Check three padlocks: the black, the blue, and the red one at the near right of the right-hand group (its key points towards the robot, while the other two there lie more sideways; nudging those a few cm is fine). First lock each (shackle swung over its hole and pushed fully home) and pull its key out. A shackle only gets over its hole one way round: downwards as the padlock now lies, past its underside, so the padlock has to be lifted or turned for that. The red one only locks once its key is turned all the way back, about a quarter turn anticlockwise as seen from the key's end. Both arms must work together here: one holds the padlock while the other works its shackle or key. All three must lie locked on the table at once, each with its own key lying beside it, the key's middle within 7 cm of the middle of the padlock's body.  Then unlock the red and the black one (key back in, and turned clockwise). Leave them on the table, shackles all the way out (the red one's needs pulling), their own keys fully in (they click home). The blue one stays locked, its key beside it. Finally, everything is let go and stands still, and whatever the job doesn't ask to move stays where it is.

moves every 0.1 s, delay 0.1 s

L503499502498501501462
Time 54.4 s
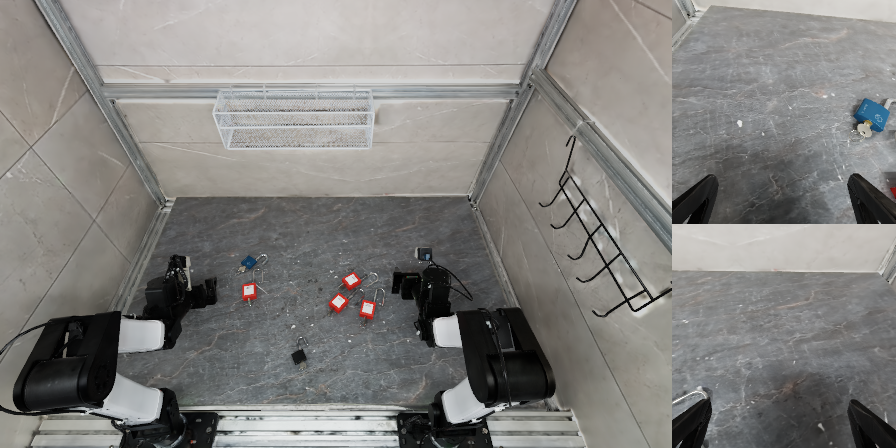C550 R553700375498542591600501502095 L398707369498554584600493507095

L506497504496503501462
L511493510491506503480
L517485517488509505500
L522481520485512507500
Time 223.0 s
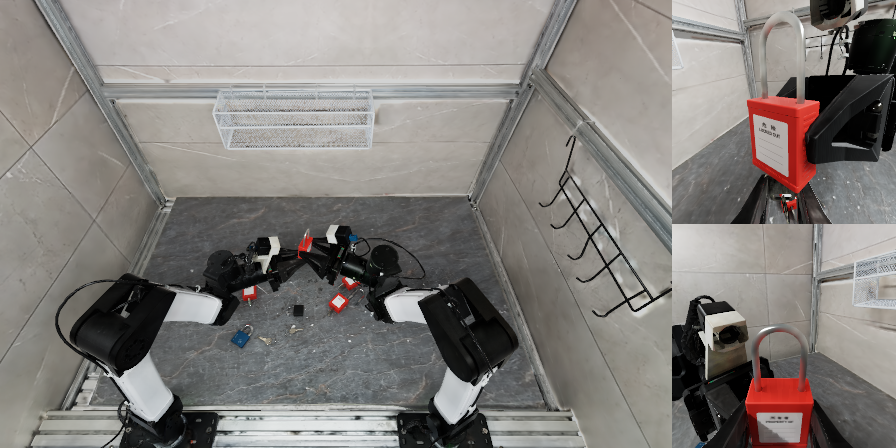C550 R478657363406485530530503595038 L478667363595494529530505405022

R495504492502472498490 L500503491494527500500
R495504491503472498490 L500503490494527501500
R496504491503472498490 L500502489495527501500
R497503491502479499490 L499502489496520501500
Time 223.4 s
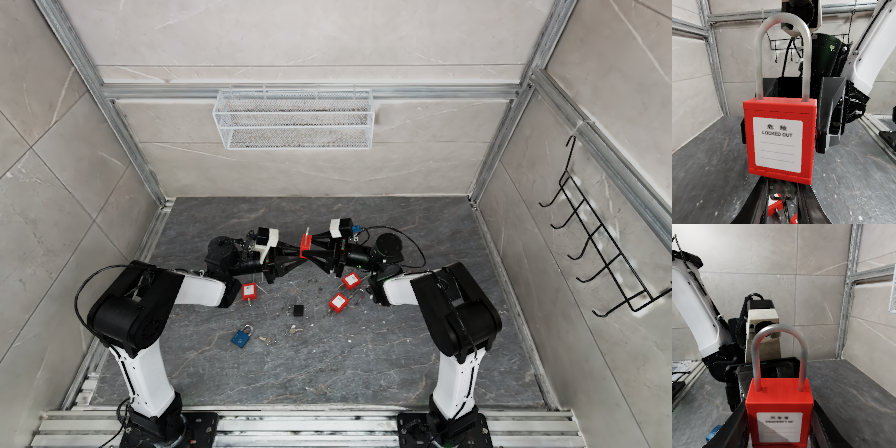C550 R478657363402484507507499600038 L478667364600494506506501400022

R498504492500486498490 L499503489497513501500
R498504492498492498490 L499503490497507501500
R498504496498494498490 L499502494498504500500
R498504498498496498490 L499503496498503500500
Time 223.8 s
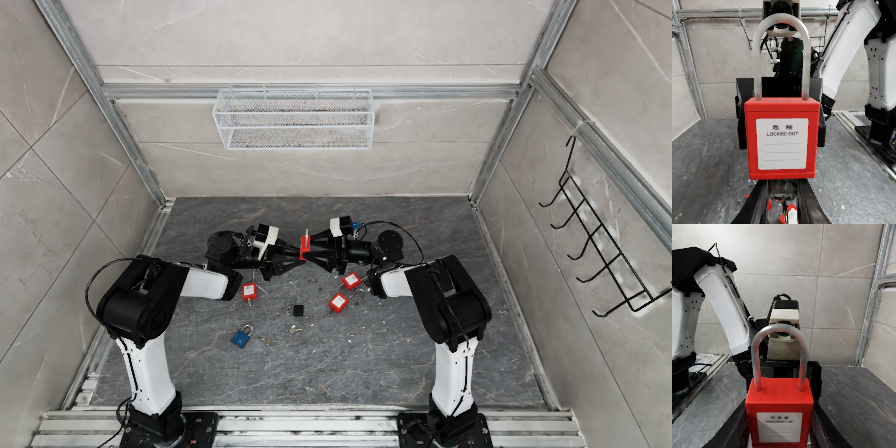C550 R478657361401484497498497600038 L478667362600495497497500400022

R498505499498496498490 L499503498498502500500
R498505500498497499490 L499503499
R499505501498498499490 L499503499
R499504500 L500503500
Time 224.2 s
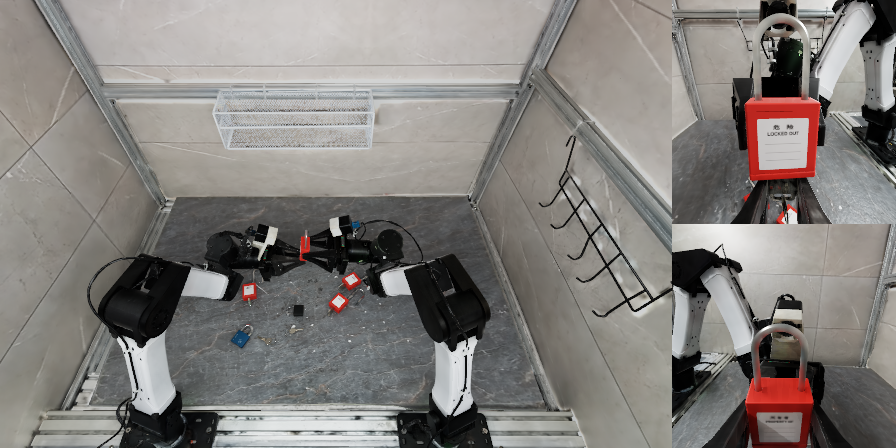C550 R478657361401485495495498600038 L478667362600494496496499400022

R500503500
R500503500
R500503501
R500502501
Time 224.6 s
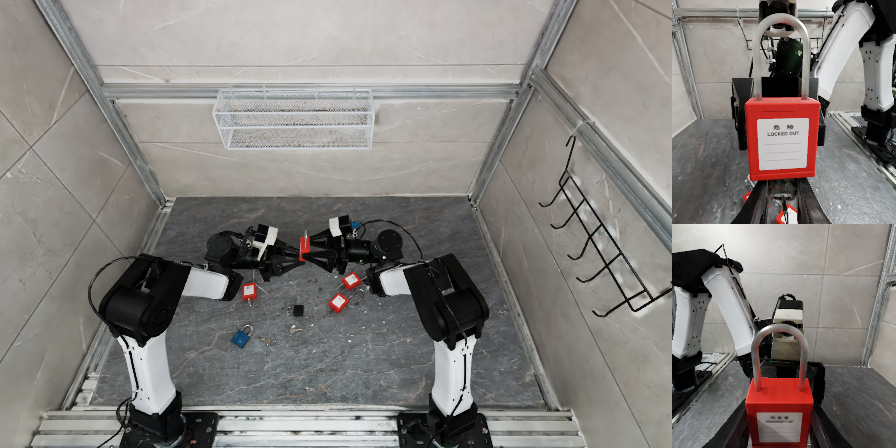C550 R478657361401485494494499600038 L478667362600494496496498400022

R500502501
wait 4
R500501501499503500490 L500500500500497500500
R500501501498506500490 L500500500500494500500
R500499500502507502490 L500502499497495502500
R500496500506507504490 L501502498494496503500
R501486499511507506490 L501502497493497503500
R501479498514507508490 L500505496491498503500
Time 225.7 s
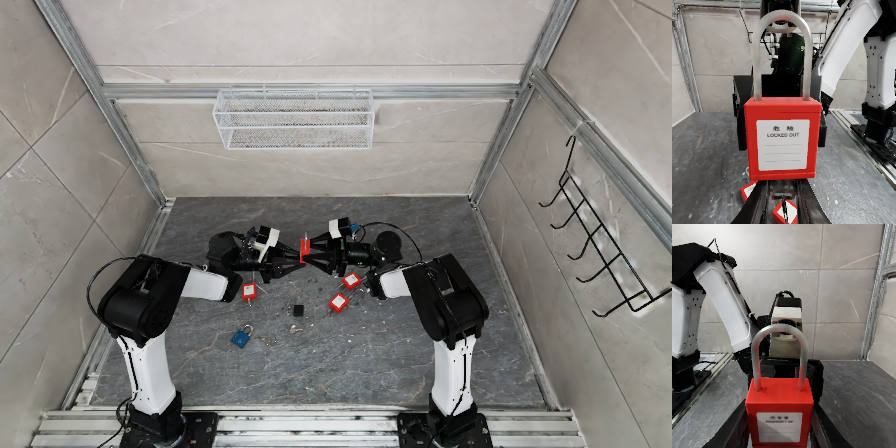C550 R478659362401485497497501600038 L478669362600497498497495400022

R502476498514506507490 L500510495492498502500
R503472498513506507490 L499514495492498502500
R503471498513506507490 L499514495493498502500
R503468497513506507490 L499517495492499502500
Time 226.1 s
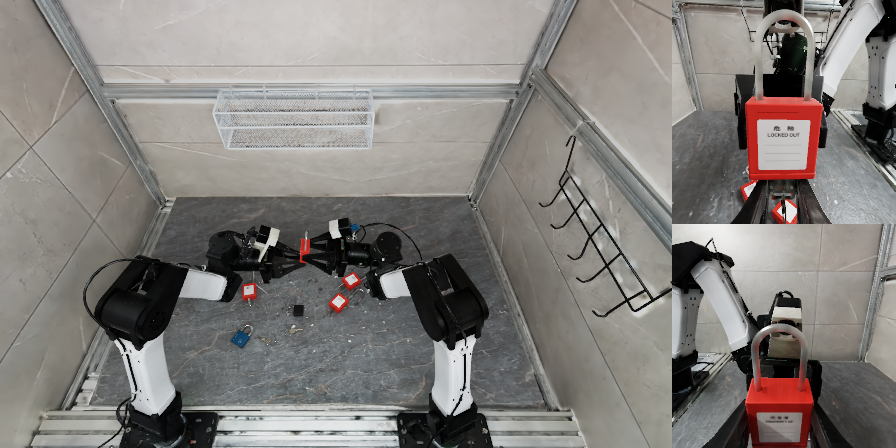C550 R478659362401485498498501600038 L478669362600497498498495400022

R504465497513506507490 L498520495492499502500
R504464497513506507490 L498520496492499502500
R505463498512506506490 L498521496493499502500
R505462498511505506490 L498522497494499501500
